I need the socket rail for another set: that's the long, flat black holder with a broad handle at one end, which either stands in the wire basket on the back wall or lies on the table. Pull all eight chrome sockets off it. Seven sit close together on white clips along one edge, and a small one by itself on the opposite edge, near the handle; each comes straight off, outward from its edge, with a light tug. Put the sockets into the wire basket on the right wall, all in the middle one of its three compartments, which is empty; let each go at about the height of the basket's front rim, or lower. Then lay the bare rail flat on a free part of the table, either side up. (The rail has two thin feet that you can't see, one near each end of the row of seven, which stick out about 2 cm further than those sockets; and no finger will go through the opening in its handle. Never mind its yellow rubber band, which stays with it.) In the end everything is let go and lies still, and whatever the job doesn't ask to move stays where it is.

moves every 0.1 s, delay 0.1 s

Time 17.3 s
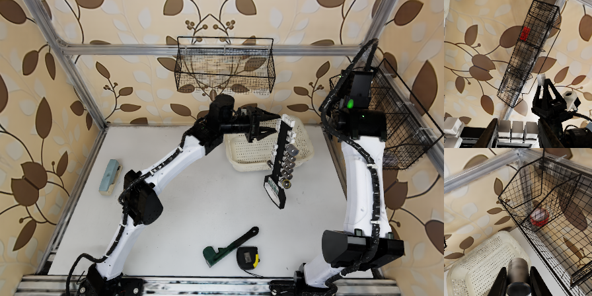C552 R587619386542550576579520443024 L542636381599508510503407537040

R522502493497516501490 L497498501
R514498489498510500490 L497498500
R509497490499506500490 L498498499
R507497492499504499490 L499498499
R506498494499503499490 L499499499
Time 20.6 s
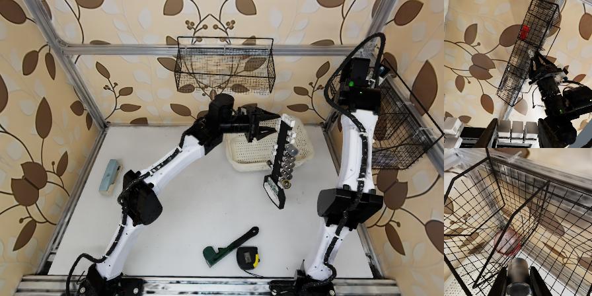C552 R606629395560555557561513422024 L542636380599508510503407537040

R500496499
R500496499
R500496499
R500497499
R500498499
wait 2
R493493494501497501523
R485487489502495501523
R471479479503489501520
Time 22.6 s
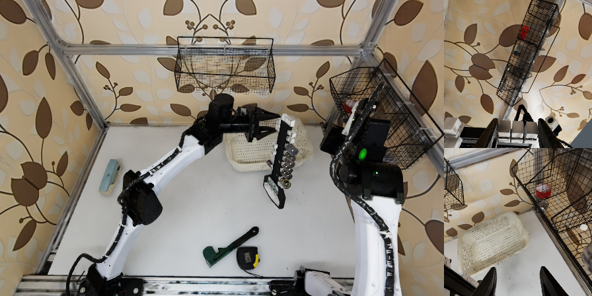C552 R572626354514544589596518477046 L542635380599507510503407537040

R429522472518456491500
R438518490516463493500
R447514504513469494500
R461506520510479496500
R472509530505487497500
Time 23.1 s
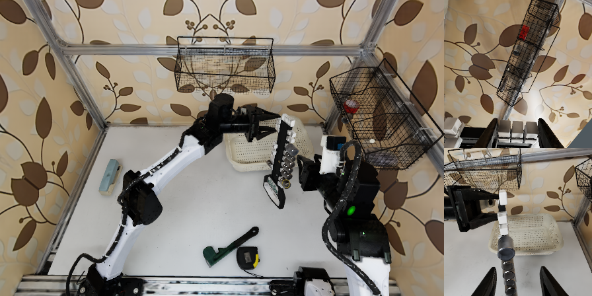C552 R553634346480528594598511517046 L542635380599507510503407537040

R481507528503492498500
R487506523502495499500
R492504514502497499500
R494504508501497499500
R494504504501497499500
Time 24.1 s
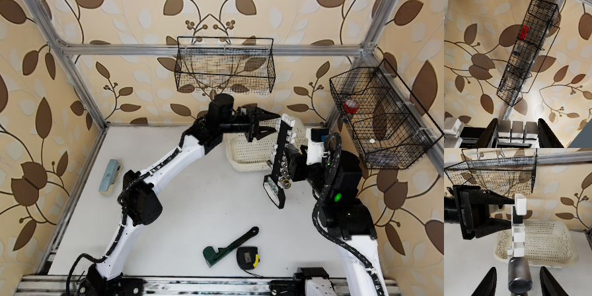C552 R548636354475526593597510523046 L542635380599507510503407537040

R497503501
R498502501
hold
hold
hold
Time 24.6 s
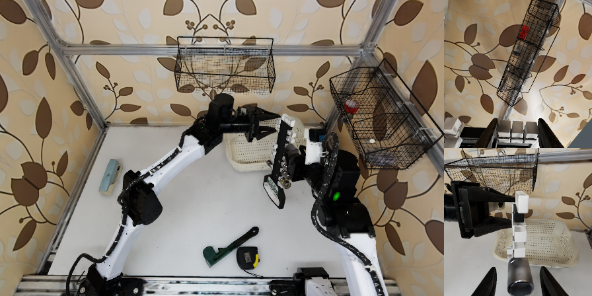C552 R548637355475526593597509524046 L542635380599507510503407537040

hold
hold
hold
hold
R501501500500500500460
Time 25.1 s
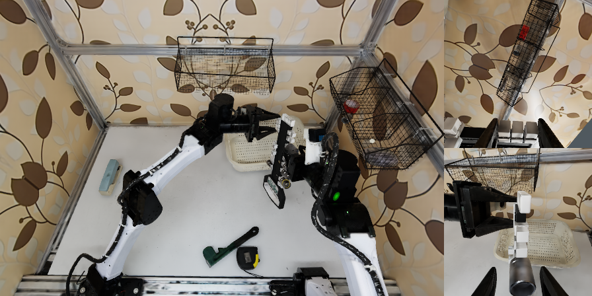C552 R548637355474526593596509525046 L542635380599507510503407537040

R502501499500501500460
R502500493500500500475
R504498487500500500478
R508494477499500500478
R511490469499501500478
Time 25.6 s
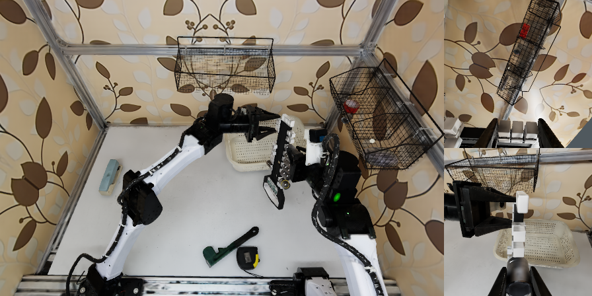C552 R548636353474526593596509525023 L542635379599507508504407537040

R521484480496508502490 L499502504
R530478493493515503490 L495502510500497500490
R543473519490525505490 L494502511
R553476538486533507490 L498502503
R561486550482539509490 L505502494
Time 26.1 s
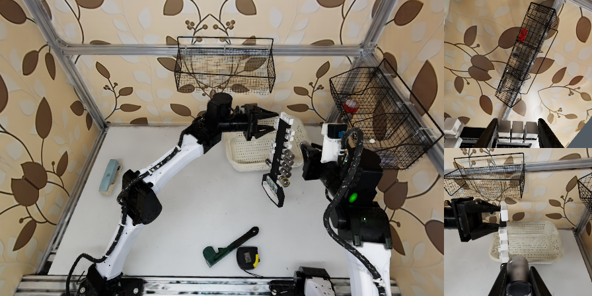C552 R558625354488529595599513509023 L539635383599507513502407537040

R567488551482543509490 L507502491
R568487544485544508490 L508502490500503500490
R567483536489544507490 L507501491
R563484529492542505490 L504502494
R560490525493540505490 L501501498
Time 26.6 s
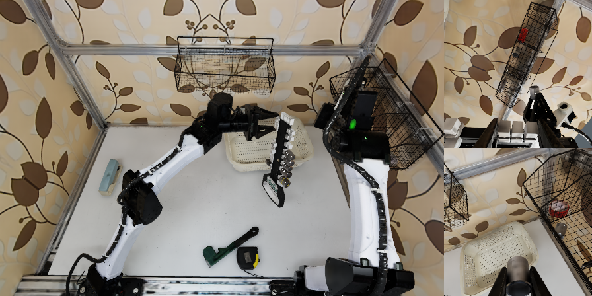C552 R579619380526547585590519462023 L541635381599507511503407537040

R554501519493536504490 L499502501
R550508514494532503490 L498502502
R545516508494527501490 L498502502
R541520505494522500490 L499503502
R538521504494519499490 L499502501
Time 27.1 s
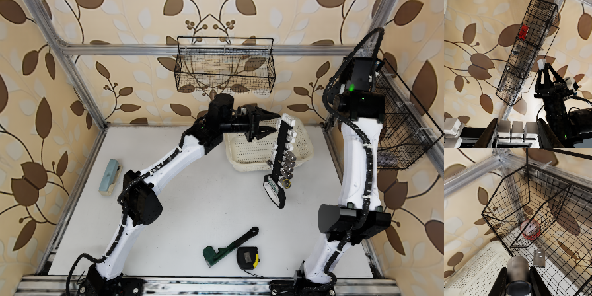C552 R595622392549553569573519434023 L542635380599507510503407537040

R535519506495517499490
R528513504496514498490
R523509500497511498490
R516504495498508498490
R512499492499507499490
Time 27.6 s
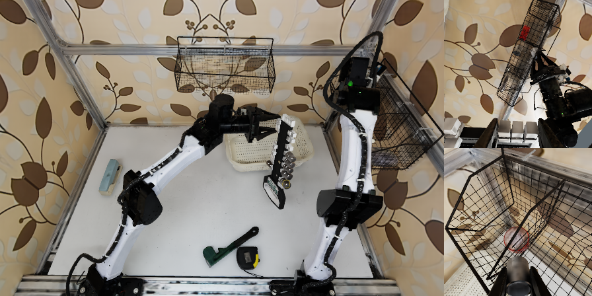C552 R603628396556556561566515426023 L542636380599507510503407537040

R510497492500506499490
R508498493500506499490
R508499493499506499490
R508500493499506499490
R507500494499505499490
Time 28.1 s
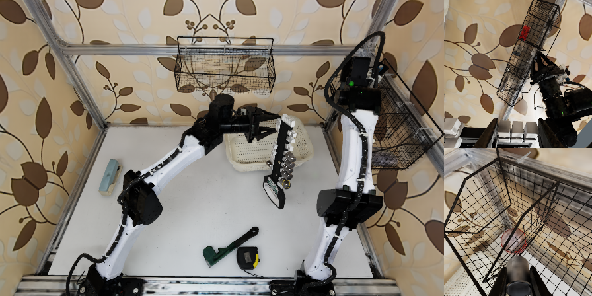C552 R604627396558555560564515424023 L542636380599507510503407537040

R506501495499503499490
R503501497
hold
hold
hold
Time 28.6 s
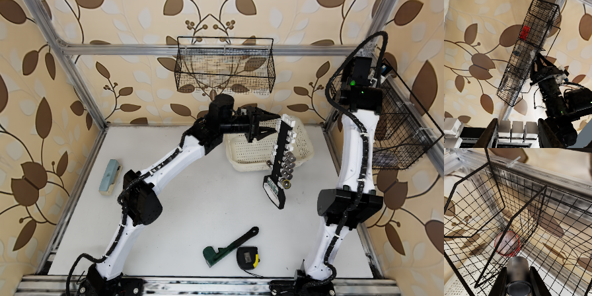C552 R606627395561555557561514422023 L542636380599507510503407537040

hold
hold
R499498500
R499497500
R499497500
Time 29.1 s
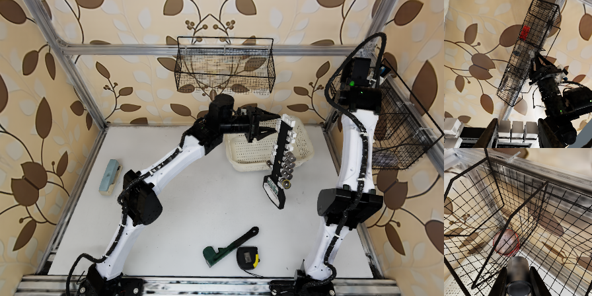C552 R606629395560556557561513422023 L542636380599507510503407537040

R499496500
R499496500
R499495500
R499495500
R492490494503497500524
R484484489504495501524
R471474478505490501521
R459467472506485501500
R449477466504477502500
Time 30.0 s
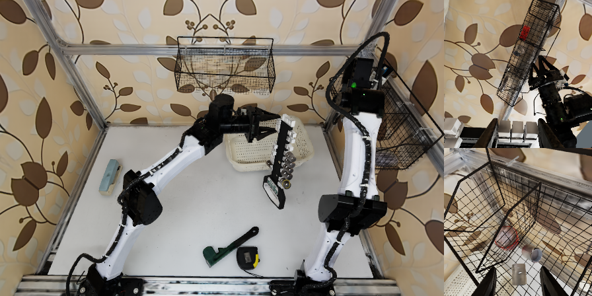C552 R601623388557554562565516426046 L542636380599507510503407537040

R447489464502473502500
R448505462501468501500
R446512464502465499500
R443519464504462497500
R441518463508460496500
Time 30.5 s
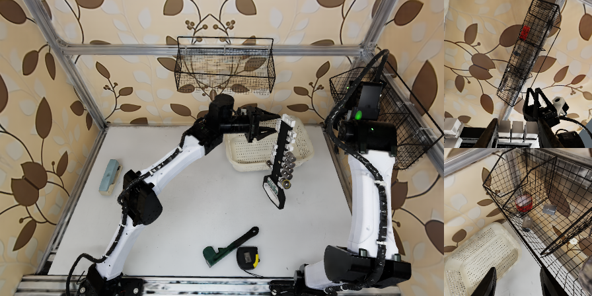C552 R582624368532554578586519452046 L542636380599507510503407537040

R439520462513459494500
R437520461516458493500
R437522463519457492500
R436521465521457492500
R444519481519463493500
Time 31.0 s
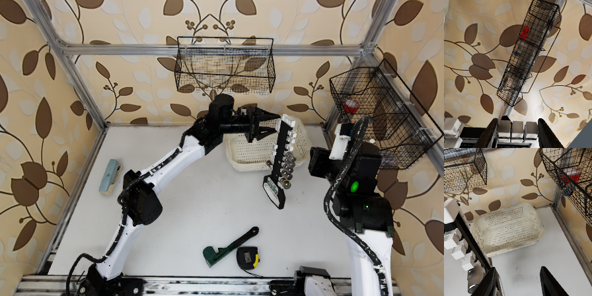C552 R562637347496539592599517498046 L542636380599507510503407537040

R452515494516470494500
R464506514512479495500
R473506527507487497500
R483502526505493498500
R489502523503496499500
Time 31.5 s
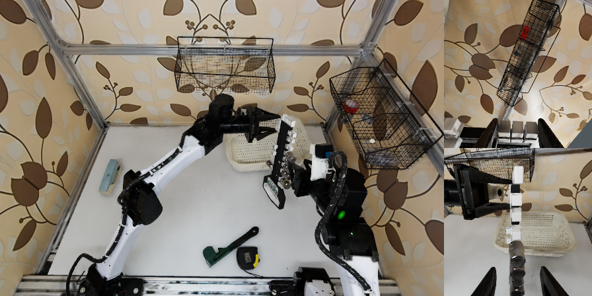C552 R549642349473527593596511525046 L542636380599507510503407537040

R496501514
R498500509
R498501505
R498503504
R498505504
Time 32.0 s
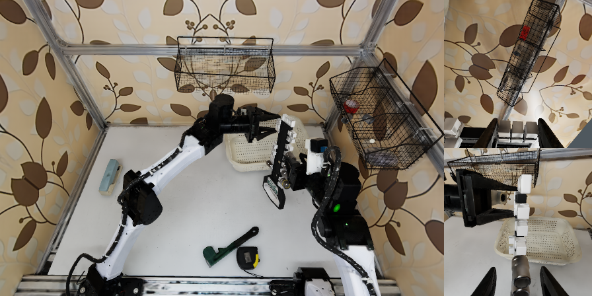C552 R549641351473524593596510526046 L542636380599507510503407537040

R498505504
R498505504
R498504502
R498503501
hold
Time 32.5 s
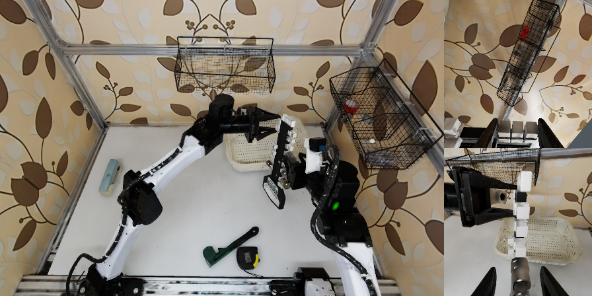C552 R548642352472525593596510526046 L542636380599507510503407537040

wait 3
R500501500
R501503501
R502505502
R502505503
R502502502
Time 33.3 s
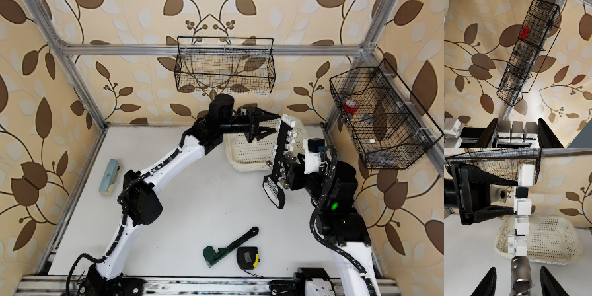C552 R548644353472526592596510526046 L542636380599507510503407537040

hold
hold
hold
hold
hold
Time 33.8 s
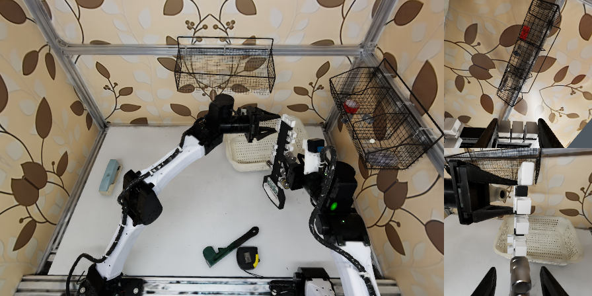C552 R548644353472525593596510526046 L542636380599507510503407537040

hold
hold
hold
R501500500500499501460
R502500501500499501460
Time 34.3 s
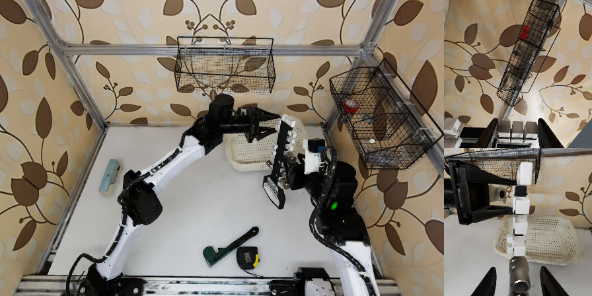C552 R548644353472525593596510526026 L542636380599507510503407537040

R504499495500499500475
R504497490500500500482
R509494481500501500482
R512493473498502500482
R520486479496507501490 L498499503
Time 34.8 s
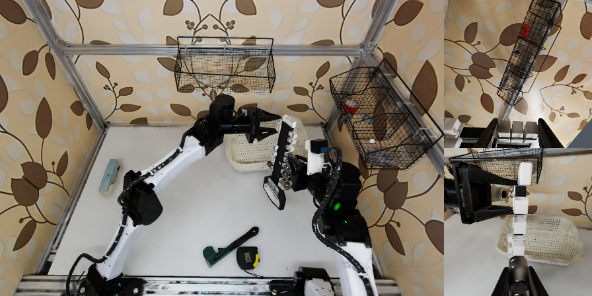C552 R550644350469525592595512529019 L543636378599507508504407538040

R526479489494512501490 L494500508
R537470514491522502490 L493499510
R544470533487528504490 L497500503
R552476545483534507490 L504499495
R555480547482538508490 L507500492
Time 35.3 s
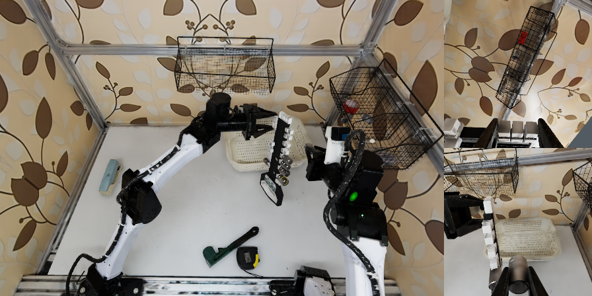C552 R563631357490533594599515505019 L539636383599507512502407537040

R555479542485540508490 L507500491
R554477536487540507490 L506500493
R551476530491539505490 L504500495
R549480527492537505490
R544489523492535504490 L499500502
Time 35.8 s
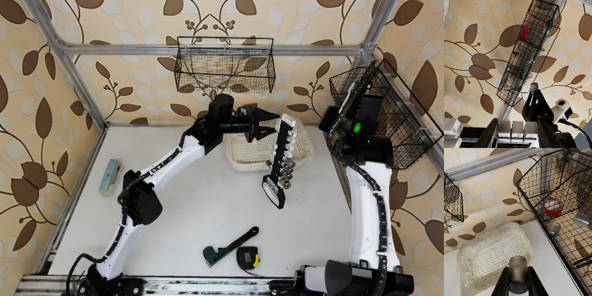C552 R582621379526547585590520461019 L542636380599507510503407537040

R542493520493533504490 L498500503
R538501514494530502490 L498500503
R535507510495526501490 L498500503
R533515506494522500490 L499500502
R532518506494519500490
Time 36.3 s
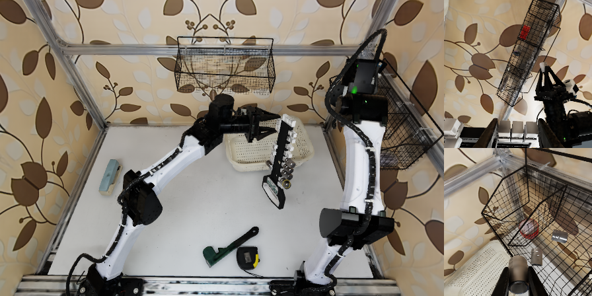C552 R595620391548552571574519436019 L542636380599507510503407537040

R531519506494516499490
R531519506495515499490
R524514503496512498490
R518508500498510498490
R511502497499508498490
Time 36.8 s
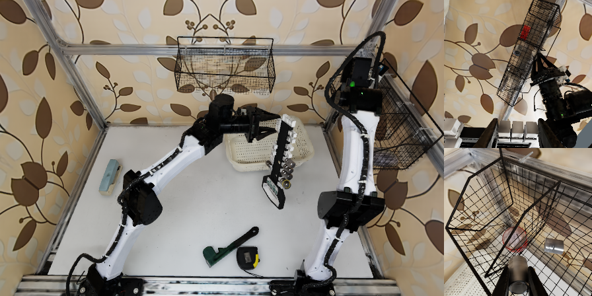C552 R604628396556556561566515426019 L542636380599507510503407537040

R508497495500506499490
R506496494500506499490
R506498494499505499490
R505500494499505499490
R505502495498505499490
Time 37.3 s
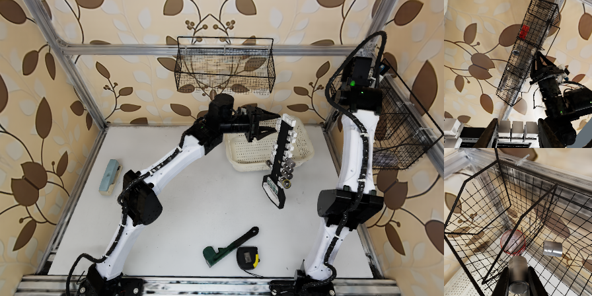C552 R605627396558555560564515425019 L542635380599507510503407537040

R504501495499504499490
R503501497499503499490
R501500498
hold
hold
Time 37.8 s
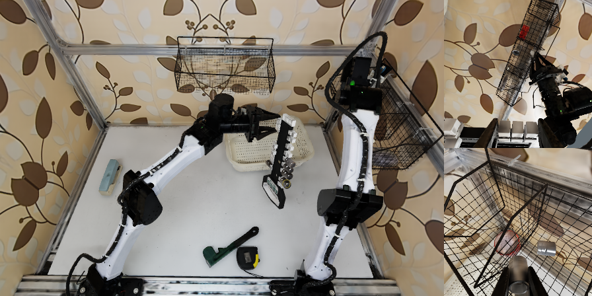C552 R606628394561555557561513422019 L542635380599507510503407537040

hold
hold
hold
R493494496501497500528
R487489491502495501528
R474480481504490501523
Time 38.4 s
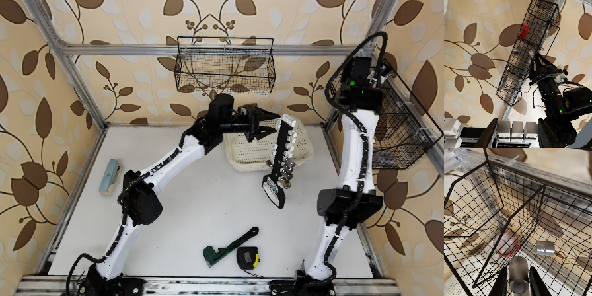C552 R606628394561556556561513422045 L542635380599507510503407537040

R461468471507485502500
R452464463509478502500
R451464462510473503500
R452482462509469502500
R451495466508465502500
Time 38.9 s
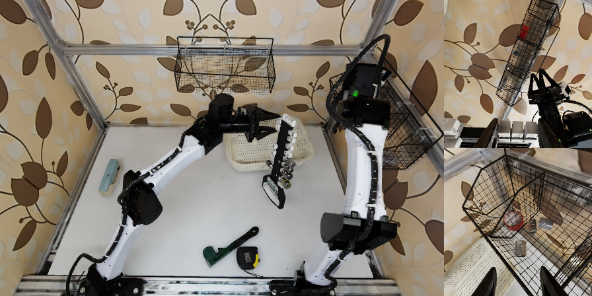C552 R592620379546554570575519436046 L542635380599507510503407537040

R448509465508463500500
R445508464511461499500
R444511461514461498500
R443511459517460496500
R442516459519460495500
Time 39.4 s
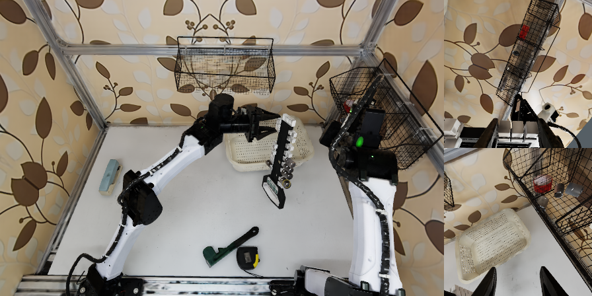C552 R575631361514551585593523471046 L542635380599507510503407537040

R441520459521460494500
R442523463522461493500
R444524466522463492500
R452517482520469492500
R460512496517475493500
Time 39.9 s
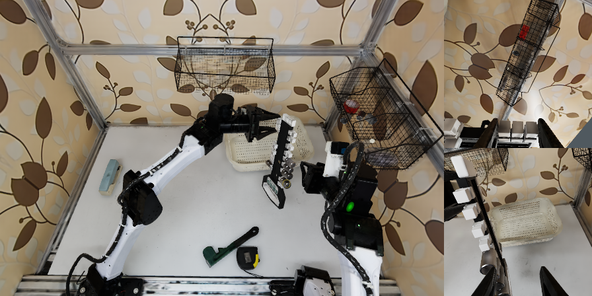C552 R558647344481535592597520512046 L542635380599507510503407537040

R469502512514483495500
R474502521510488497500
R482498520508493497500
R490497516507497498500
R495496508506499499500
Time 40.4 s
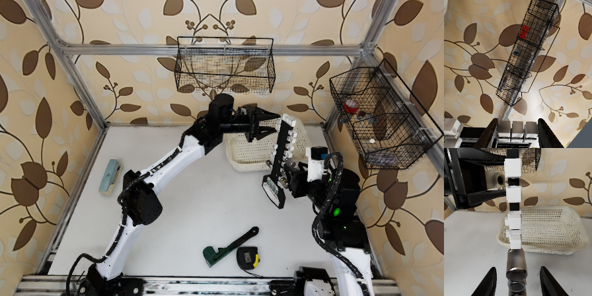C552 R549650351469529591595516527046 L542635380599507510503407537040

R497496503505498499500
R497497500504498499500
R496499499503498500500
R496498498503497500500
R496499498503497500500
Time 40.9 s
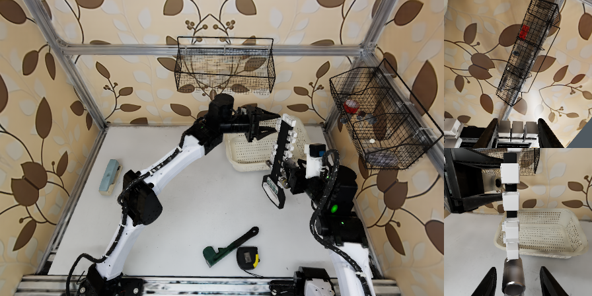C552 R550649352470528591595515526046 L542635380599507510503407537040

R496500499502497500500
R496499498
R497498498
R498498498
R498499499
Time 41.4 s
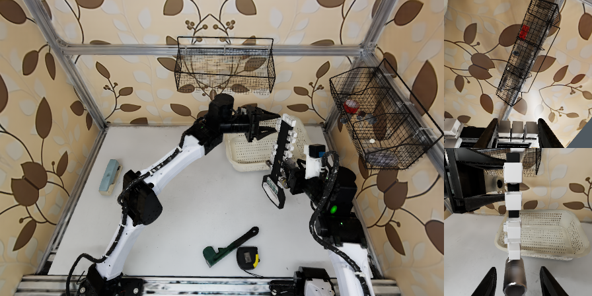C552 R549649352469526591595514528046 L542635380599507510503407537040

hold
hold
hold
R501501499500501499460
R500500498500501499460
